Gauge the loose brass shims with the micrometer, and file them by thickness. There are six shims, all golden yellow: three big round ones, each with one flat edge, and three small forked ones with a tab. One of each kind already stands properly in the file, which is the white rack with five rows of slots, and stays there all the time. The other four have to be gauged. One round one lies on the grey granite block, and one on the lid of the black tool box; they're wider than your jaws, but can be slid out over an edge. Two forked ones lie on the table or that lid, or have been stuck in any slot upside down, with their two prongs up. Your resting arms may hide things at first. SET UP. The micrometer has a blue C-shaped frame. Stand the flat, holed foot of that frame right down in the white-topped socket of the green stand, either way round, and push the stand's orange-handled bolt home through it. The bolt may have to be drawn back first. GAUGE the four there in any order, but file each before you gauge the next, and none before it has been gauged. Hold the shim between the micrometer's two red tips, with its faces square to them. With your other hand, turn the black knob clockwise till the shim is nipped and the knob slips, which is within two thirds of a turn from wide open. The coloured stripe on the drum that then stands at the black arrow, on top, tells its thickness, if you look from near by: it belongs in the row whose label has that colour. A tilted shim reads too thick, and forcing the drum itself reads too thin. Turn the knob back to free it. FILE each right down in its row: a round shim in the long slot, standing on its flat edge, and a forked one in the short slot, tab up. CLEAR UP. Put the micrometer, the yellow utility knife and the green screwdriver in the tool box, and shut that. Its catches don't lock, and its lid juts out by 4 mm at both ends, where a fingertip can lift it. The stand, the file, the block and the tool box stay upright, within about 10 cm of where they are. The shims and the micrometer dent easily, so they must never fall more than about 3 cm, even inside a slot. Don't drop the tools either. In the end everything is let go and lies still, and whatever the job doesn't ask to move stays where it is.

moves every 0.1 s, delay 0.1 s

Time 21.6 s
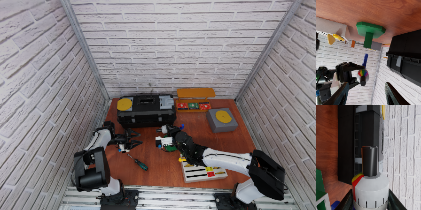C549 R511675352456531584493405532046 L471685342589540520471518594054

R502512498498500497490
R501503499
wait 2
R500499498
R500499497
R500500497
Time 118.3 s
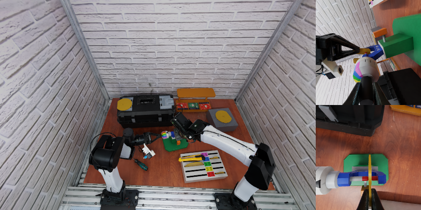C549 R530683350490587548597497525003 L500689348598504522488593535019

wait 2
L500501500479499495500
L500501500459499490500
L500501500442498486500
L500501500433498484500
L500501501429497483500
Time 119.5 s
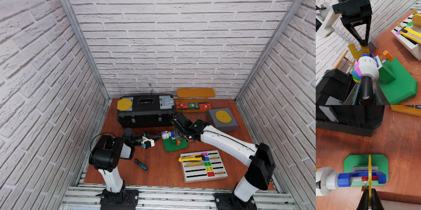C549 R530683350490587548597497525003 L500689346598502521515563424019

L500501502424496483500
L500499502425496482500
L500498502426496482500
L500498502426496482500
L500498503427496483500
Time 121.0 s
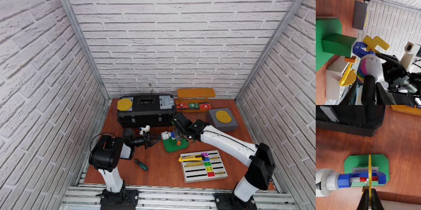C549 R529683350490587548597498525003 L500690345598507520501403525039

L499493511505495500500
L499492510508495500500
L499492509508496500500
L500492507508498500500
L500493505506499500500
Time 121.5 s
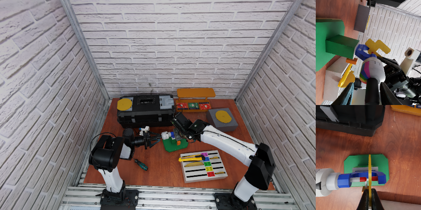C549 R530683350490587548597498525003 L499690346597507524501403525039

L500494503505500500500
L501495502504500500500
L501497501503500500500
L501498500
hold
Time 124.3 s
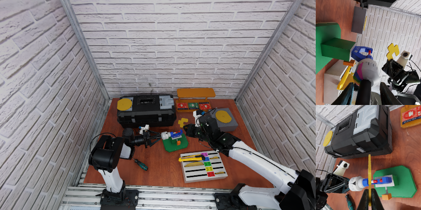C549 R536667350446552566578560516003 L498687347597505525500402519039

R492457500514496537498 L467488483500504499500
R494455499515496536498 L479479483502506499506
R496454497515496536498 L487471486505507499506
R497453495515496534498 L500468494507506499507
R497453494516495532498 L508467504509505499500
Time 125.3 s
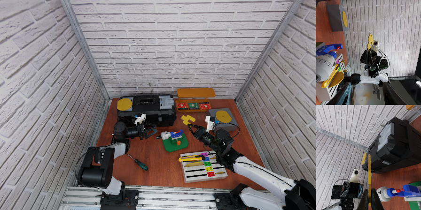C549 R541660349434505575534591523003 L498662347599495515496400491048

R500484491508495515498 L534487522508501496500
R499496492505495511498 L535490523508501495500
R498496493505495508498 L537493522508501495500
R496489494506495507498 L536495522508501495500
R495481494508494506498 L533498520507500495500
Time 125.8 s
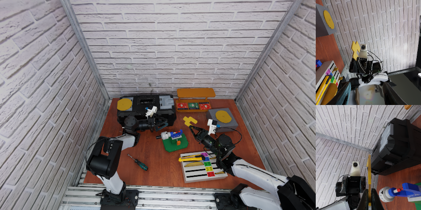C549 R543663348435500576526594522003 L512656352599489507490403480048

R495479494508494505498 L522501517506499496500
R495483494507494504498 L518505515504499497500
R494484494507494504498 L516507514503499498500
R495485495506495503498 L516509513502500498500
R496488496505497503498 L515510511
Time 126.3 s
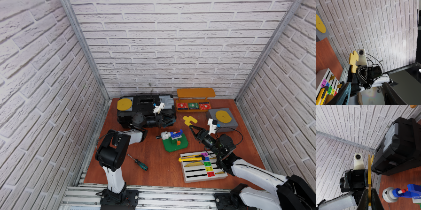C549 R543660348433496574522594525003 L521654355599484503485405473048

R498492498503498502498 L512511511
R500495499 L510511511500499499500
L510510511
L510512511500499500500
R500502501 L510512510499500500500
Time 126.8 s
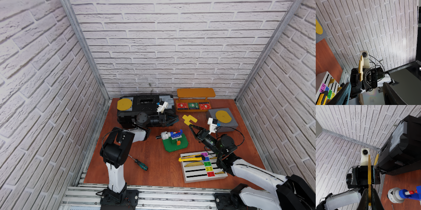C549 R542657347431491572519594530003 L526654357598482500483406471048

R500502501 L507511510
R500502501 L505512510
L502512508498498500500
L502511507
L502511507498498501500
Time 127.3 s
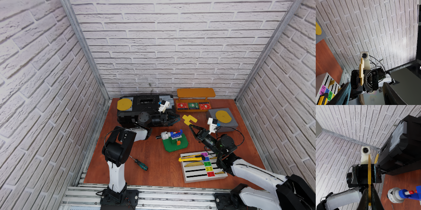C549 R542658347431491572519594530003 L527654357598481499482407469048

L502512507497498501500
L502511507497499501500
L501508505
L501504503
hold
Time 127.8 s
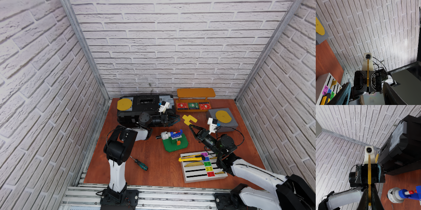C549 R542658347431491572519594530003 L528658359598482501483406471048

hold
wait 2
L506498499
L512496499501500500500
L511496499
L512496499
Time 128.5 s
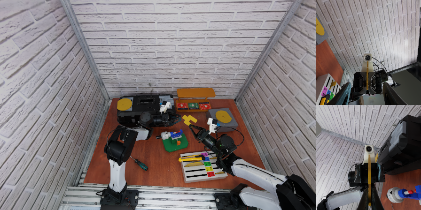C549 R542658347431492572519594529003 L531657359598482500483406471048

L510498500
L510497501
L508498500
L507498500501499500500
L507499501
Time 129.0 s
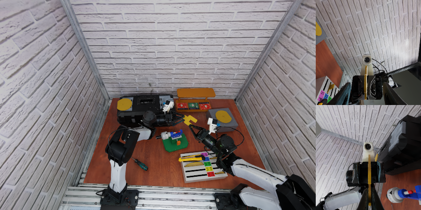C549 R542658347431492572519594529003 L534656359598482500483406471048

L508498500
L509497500
L507498500
L504500500
hold
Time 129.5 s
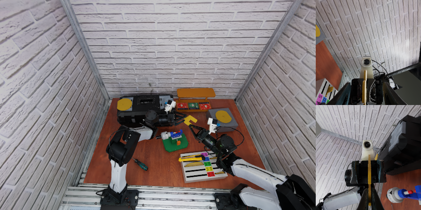C549 R542658347431492572519594529003 L537655358598482501483406471048

hold
hold
hold
L500501500501500500460
L500501500501500500460
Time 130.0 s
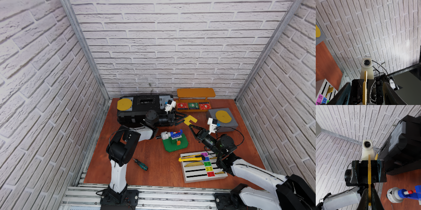C549 R542658347431492572519594529003 L537655359598482501483406470030

L500501500500500500470
L500500500500500499492
hold
hold
hold
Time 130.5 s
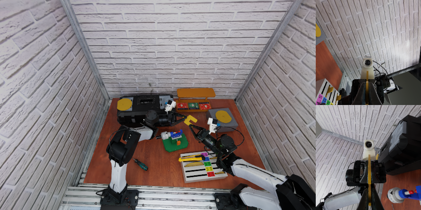C549 R542658347431491572519594529003 L537655359598482501483406471003

hold
hold
hold
hold
R500501500500500499532
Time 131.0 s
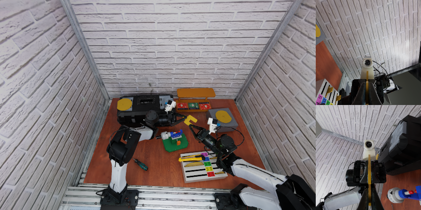C549 R542658347431491572519594529003 L537655359598482501483406471003

R500501500500500500532
R500501500500500500522
hold
hold
hold
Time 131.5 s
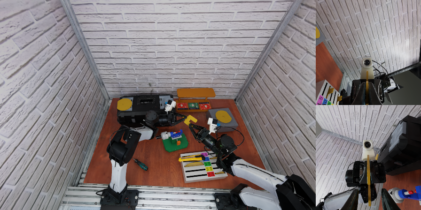C549 R542658347431492572519594529034 L537655359598481501483407469003

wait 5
R510501489 L492504500501500503498
R520502479 L485508501503500505498
R528506478501495496500 L485516500508500510498
R529511484501489491500 L488520498513501515498
R527525496497487485500 L492516494518501516498
R523538498492485481500 L495510488521502515498
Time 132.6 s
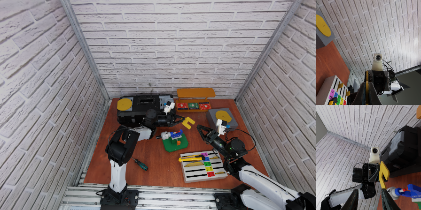C549 R555657345432491573524591533034 L536663360600493502494407465003

R514535495491486482500 L496505488519503512498
R515525502493489484500 L500504486518504511498
R518518509494493485500 L504502484518504510498
R525516516495496484500 L507499482519504509498
R518514510495497488500 L506493483516504506498
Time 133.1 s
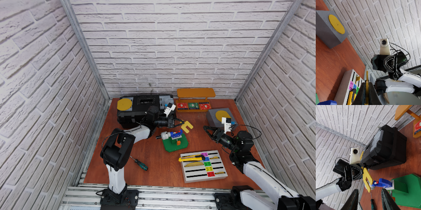C549 R567666350429511570541587527034 L536669357600509501508414450003

R517514511495497487500 L510492482517504506498
R519516514494497486500 L513493481518504508498
R523515520493498484500 L516493479519505509498
R527516522493498483500 L520493474520506509498
R526518521492497482500 L521493474520506510498
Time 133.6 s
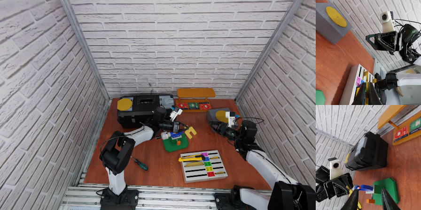C549 R577669360435527571557579522034 L543673349598522498515424436003

R524518518491497483500 L519495476519505509498
R522512520493498486500 L519494476519505510498
R521506522495499488500 L519494477519505510498
R521501525497500491500 L519492478519505509498
R514501515497500494500 L522493475520506510498
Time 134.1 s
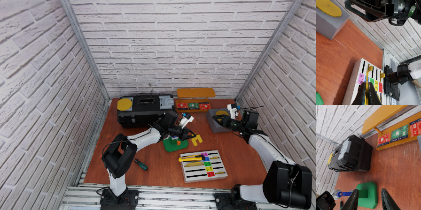C549 R585671371440541569569570519034 L552677340593536496521438424003

R506502504497499497500 L523496474520506511498
R501504496497499499500 L518495480517505509498
R500503496497499500500 L519499480517506510498
R500501497 L520504480517505512498
R500501498 L517505485514505511498
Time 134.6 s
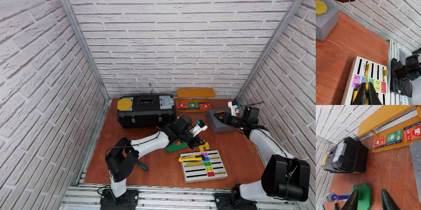C549 R588671374442544568572567518034 L562677329587550499522460411003

L520511480515506512498
L520515479515506514498
L516513484513504512498
L519512480514505513498
L520512480515505514498
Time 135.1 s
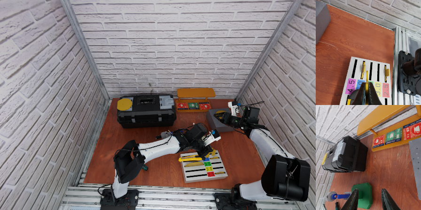C549 R588671373442545567572567517034 L572682319578563502520479404003

L516509486513505511498
L516508484511505509498
L512508486509505508498
L515505487509504506498
L514503488508504505498
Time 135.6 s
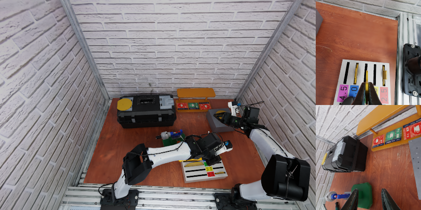C549 R588672373442545567572567517034 L579685313571570507516494402003

L510502489506504504498
L508502493504504502498
L506503496502503501498
L506504497
L508504495501503499498
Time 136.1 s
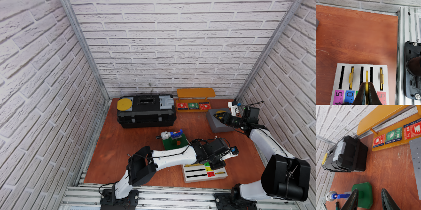C549 R588671373441545567572568517034 L582687309568573510514501401003

L509503493500504498498
L510501493500504497498
L510500495500504497498
L508499496500503497498
L507498497500503498498
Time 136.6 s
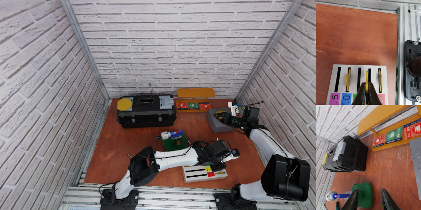C549 R588671373441545567572568517034 L583689307568573509512501401003

L506496497500503497498
L506496498500503497498
L506496498500503497498
L505497497500503498498
L504497497
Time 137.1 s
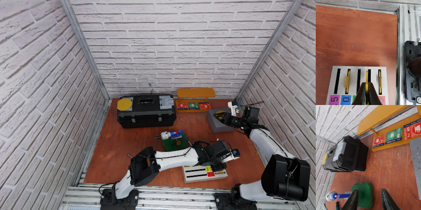C549 R588671373441545567572568517034 L584689307569572509511501401003

L503497498
L502497498
L501498499
hold
hold
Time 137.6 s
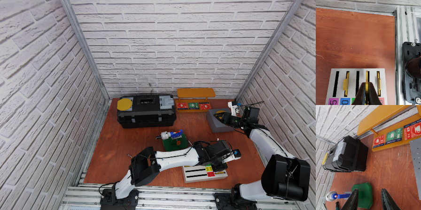C549 R588671373441545567572567517034 L585689307570571507509501400003

hold
L499501500
L499501499
L500504499
L500507499500500502498
L500510500
L500513501499499503498
L499510502
L500509502
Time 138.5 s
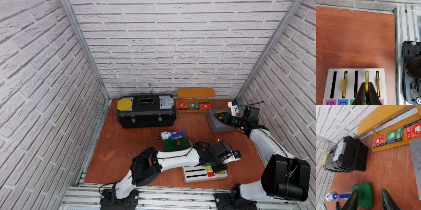C549 R588671373441545567572567517034 L586691306569572507509501400003

L500508501
L500507502500499502498
L500509502
L500511501
L499509501
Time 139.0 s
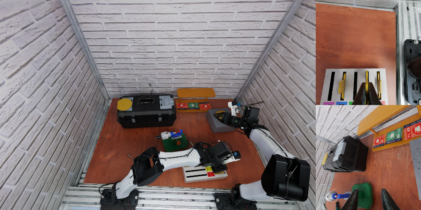C549 R588671373441545567572567517034 L586694306568573506509500400003

L498509501
L498510502
L497512502
L496516501
L494520501
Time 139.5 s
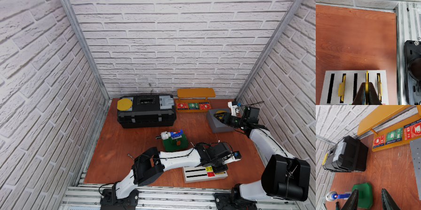C549 R588671373441545567572567517034 L587693306569572507509501400003

L494521501
L494521501500499502498
L494522501
L500500500500500500498
hold
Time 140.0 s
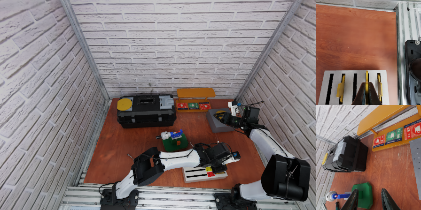C549 R588671373441545567572567517034 L587695306569572507509501400003

hold
L499502500
L498504500
L497504499
L497504499
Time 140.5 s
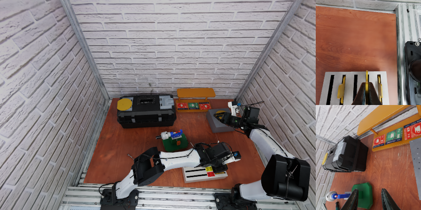C549 R588671373441545567572567517034 L587694307570571507509501400003

L498502500
L498502500
hold
hold
hold
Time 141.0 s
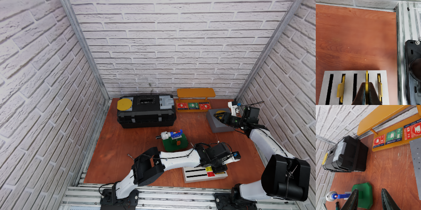C549 R588671373441545567572568517034 L587695306569572507509501400003

L497499500
L494497500
L491495500
L489493500
L489493500
L489494500
L490493500
L491492500
L491491500
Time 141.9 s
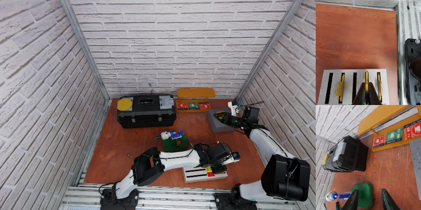C549 R588671373441545567572568517034 L586695306568573506508501400003

L492490501
L495489501
L497487501
L498489500
L500494500
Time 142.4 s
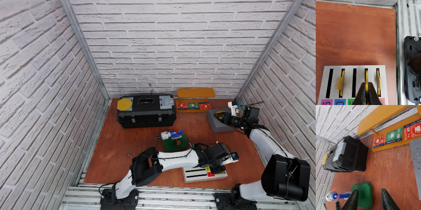C549 R588671373441545567572568517034 L584693305569572506508501400003

hold
L501505500
L502504501
L502504501
L502503501
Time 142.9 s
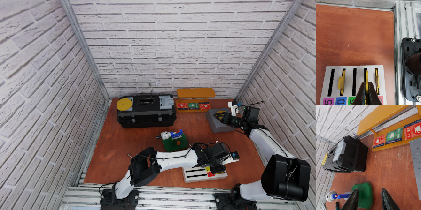C549 R588671373441545567572568517034 L584692305569572506508501400003

L502503501
L502503501
L502503501
L502503501
L502503501
L502503501
L501503501
L501503501
L501504500
L501503500
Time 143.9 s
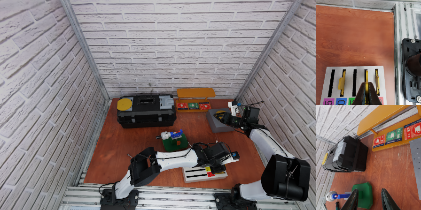C549 R588671373441545567572568517034 L584692305569572506508501400003

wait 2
L500498501
L500498501
L502497503500499499498
L503497504
L503497504
L503497504
